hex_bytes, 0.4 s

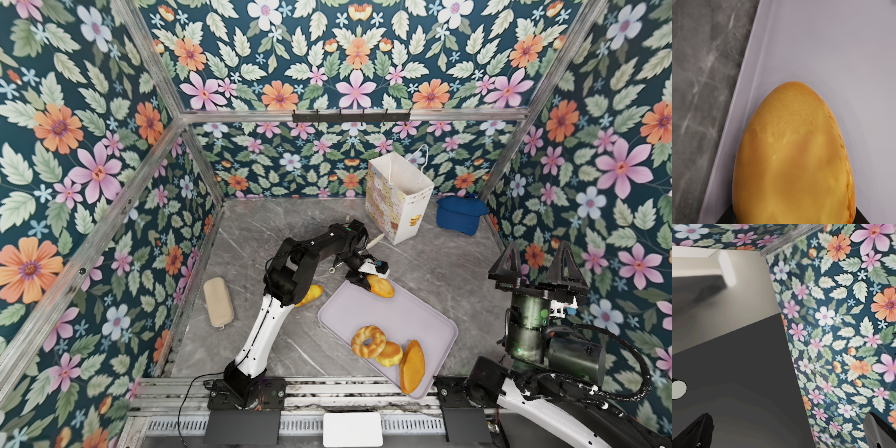R 367 425 286, 21 -52 83, -27 79 56, 93. L 118 856 438, 60 71 -36, -52 0 -86, 49. Camera 881, -1 77 63, 100 1 0

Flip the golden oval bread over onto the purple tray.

8008008008008008000017FE7FC7FF80080080082B
